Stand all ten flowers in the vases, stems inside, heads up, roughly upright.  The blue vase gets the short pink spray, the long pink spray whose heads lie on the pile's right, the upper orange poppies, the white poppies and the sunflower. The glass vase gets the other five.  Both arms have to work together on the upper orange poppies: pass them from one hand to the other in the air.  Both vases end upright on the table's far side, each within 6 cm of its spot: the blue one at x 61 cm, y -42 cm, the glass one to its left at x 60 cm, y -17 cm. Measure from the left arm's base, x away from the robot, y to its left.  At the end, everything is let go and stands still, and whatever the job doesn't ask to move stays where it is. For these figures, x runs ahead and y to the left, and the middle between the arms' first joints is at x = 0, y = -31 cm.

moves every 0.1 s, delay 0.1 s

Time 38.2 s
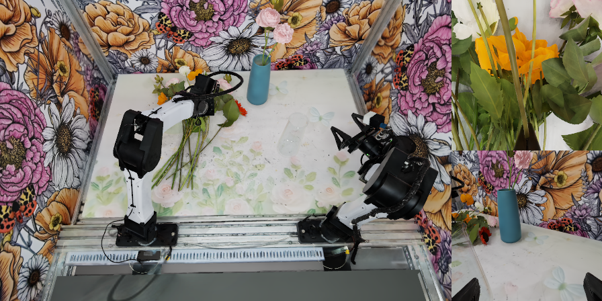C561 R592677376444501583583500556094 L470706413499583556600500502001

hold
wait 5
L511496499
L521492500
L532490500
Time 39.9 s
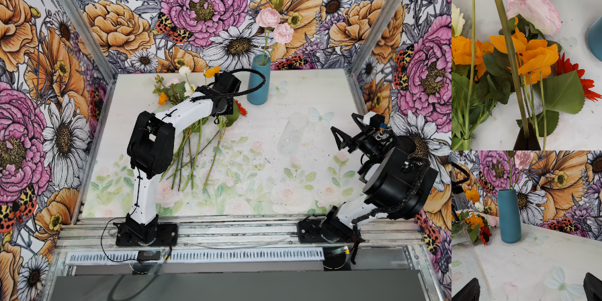C561 R592678376445501583583501555094 L488697409500582557600500500001

L499431486515497500499
L499446490512497500499
L498450490511498500499
L497449491512499499499
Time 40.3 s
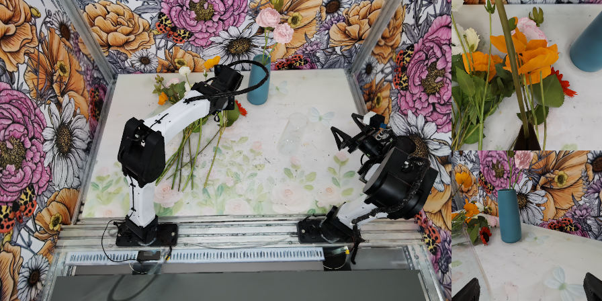C561 R592678376444501583583501555094 L489683406500577564600500500001

L498440490514500497499
L499443493513500497499
L499442495514502495499
L499443497514504494499
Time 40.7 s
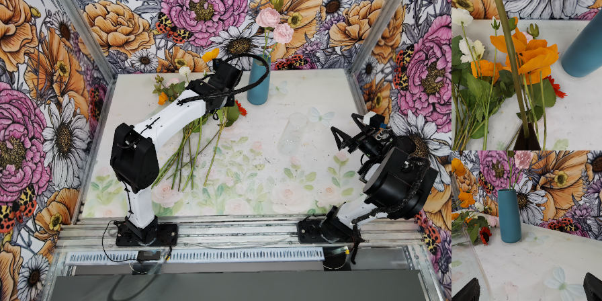C561 R592678376445501583583501555094 L489672404503572569600497499001

L500440497516506493499
R492490503499498500500 L502429499519510488499
R484479506499496500500 L504422501521513485499
R474462511500494500500 L504421503521514483499
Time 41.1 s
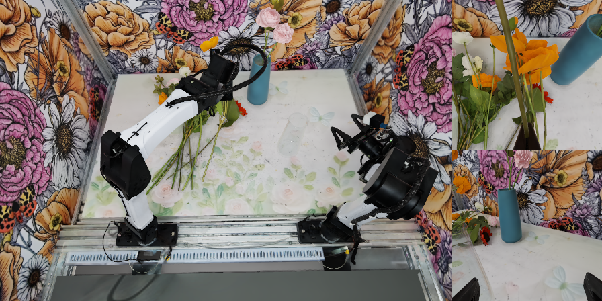C561 R589675377442501582582502558094 L490655403517562577599487489001

R467450516501492499500 L504422505522515483499
R464447518499492500500 L506424504522516483499
R464448519497493502500 L508421503523517482499
R464450519495494503500 L508419502524517481499
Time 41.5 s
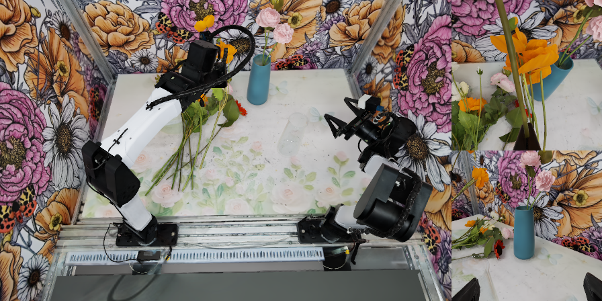C561 R578658381433499574574497567094 L491642405533550580594476476001

R464450519494494503500 L508416501526517480499
R477467513494497502500 L507428498522513484499
R477466512495497502500 L507426496524513484499
R472462512496496501500 L507423495525514483499
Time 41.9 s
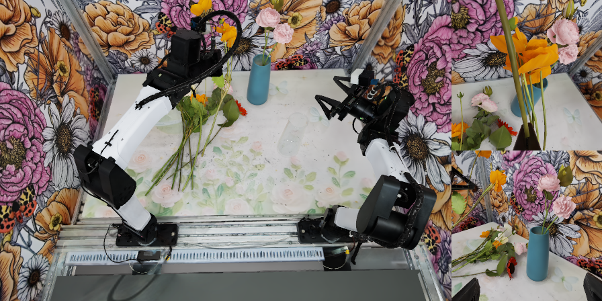C561 R568645385427500569569500573094 L492631407548536580587467463001

R461449515498493500500 L505418497527515481499
R472462512499496500500 L502427495524511484499
R473469513497496500500 L503426493525512483499
R472478513495497500490 L504430492524512483499
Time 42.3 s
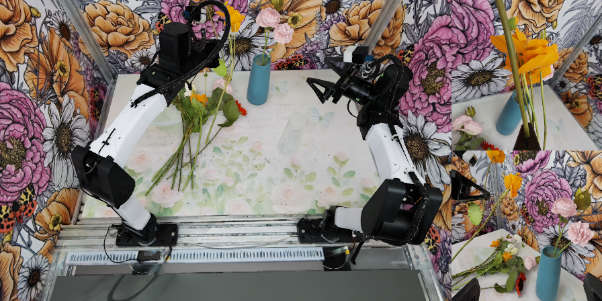C561 R558631388422500562562499578094 L494621409560520578578463450001

R466471514497496500490 L503432493524512482499
R464469510498495500494 L502436494523511483499
R477479507 L502448493519509486499
R476481508499498499482 L503454495518509487499
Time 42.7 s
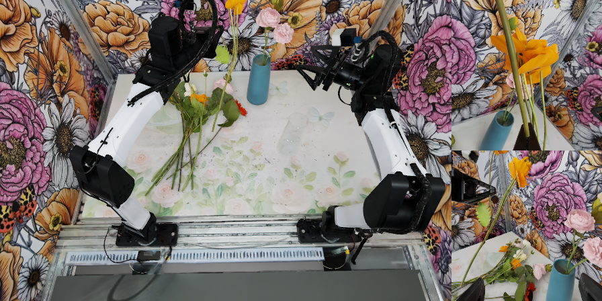C561 R547622392417501556556501583085 L495609409568502573567461437001

R471482508499498499482 L503456496518509487499
R463476509500496499490 L502455497519509486499
R473481506 L500458496517507488499
R473482506501498499483 L500454493518508488499
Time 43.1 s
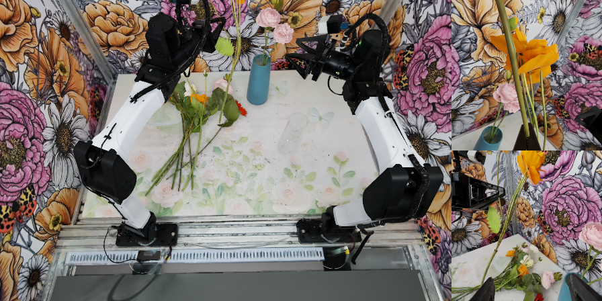C561 R536617395414502551551503586064 L496605411574490567558459429001

R471483506501498499483 L499450491519508487499
R466480507501497500491 L499448491520508486499
R473483504 L497454491518507488499
R480484504501499500489 L497456490518507488499
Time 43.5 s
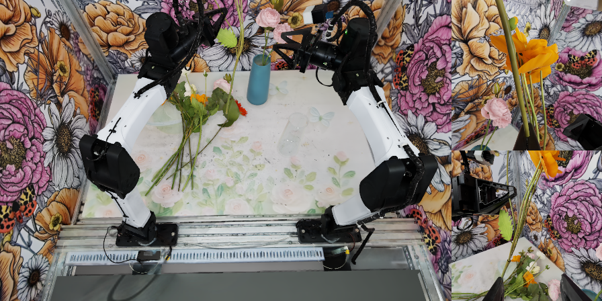C561 R527613397411502546546503589049 L497598412577477560549461422001

R483485503501500499489 L497457490517507489499
R483484503502499500494 L497458489517506489499
R484487501 L496461489516505490499
R487489500 L495465488515504491499
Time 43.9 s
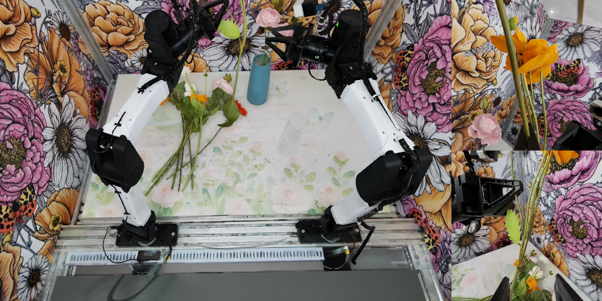C561 R522611398411502545545503589041 L498593412579469553542463417001

R491489500 L494470489513503492499
R494489499 L494471490512503493499
R496490498 L495471490512503492499
R497491498 L495470491513503492499
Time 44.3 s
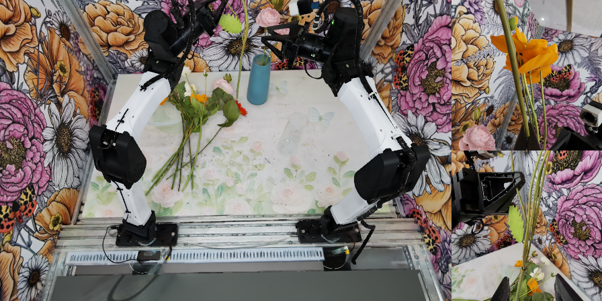C561 R521611398411503545545503589041 L499590412579463549537466414001

R497491497 L495471490513504492499
R497491498 L495475490511503493499
R499493498 L494478490509501495499
R500496499 L494480489508500496499
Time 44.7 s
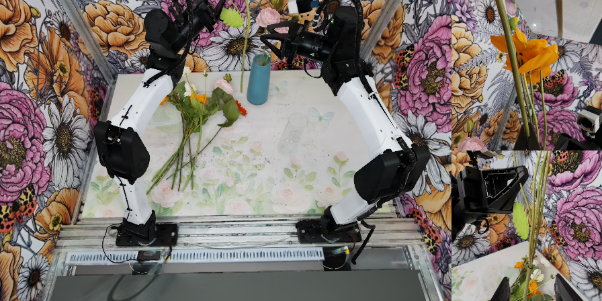C561 R520609398411502545545502589041 L499587412579458545533468411001

L494481490508500496499
L494482490508499496499
L494483491508499496499
L494485492507499497499
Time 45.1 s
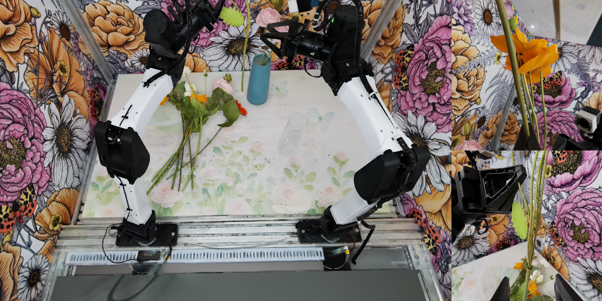C561 R520609398411502546546502589041 L499585411579455543532470410001

L495488494505499498499
L496492497503499498499
L498496499
hold
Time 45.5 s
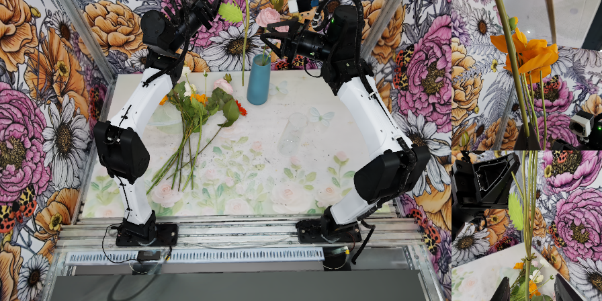C561 R520609398411502546546502589041 L498582409578452541532474409001

hold
hold
hold
hold
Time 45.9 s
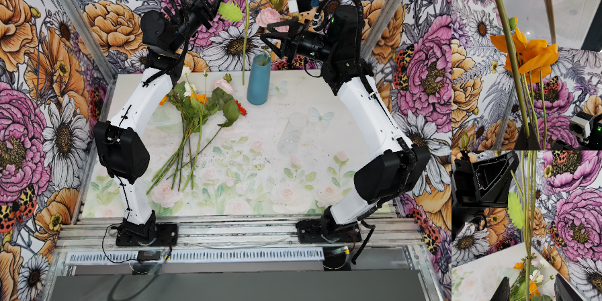C561 R520609398411502546546502589041 L497582409577451541532474409001

hold
hold
R490501504
R480502510
R473504514
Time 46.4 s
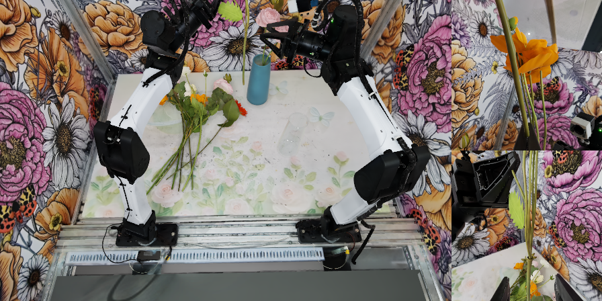C561 R518608398411501545545501589041 L497582410577451541532474409001

R474508518
R479510519
R487506516
R490502513
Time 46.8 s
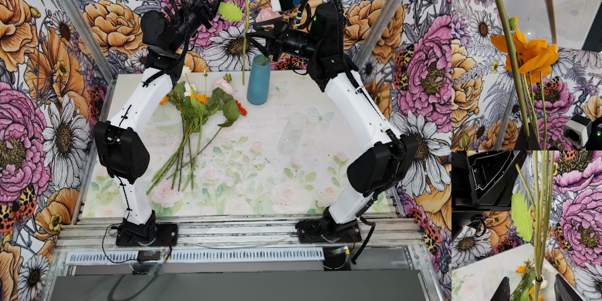C561 R510610402410503544544502590041 L497582410577452542532473409001

R491501511
R490502510
R490504510
R491504510
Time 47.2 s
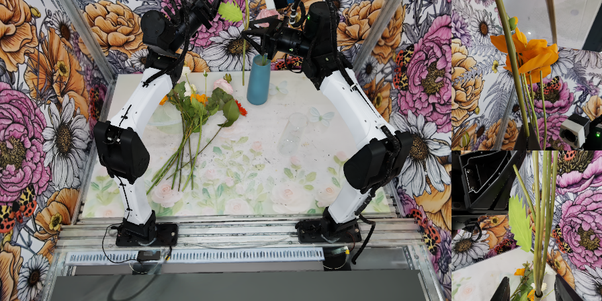C561 R507610403411502545545502589041 L497582410577452542532473409001

R491503510
R491503510
R493503508
R496503507
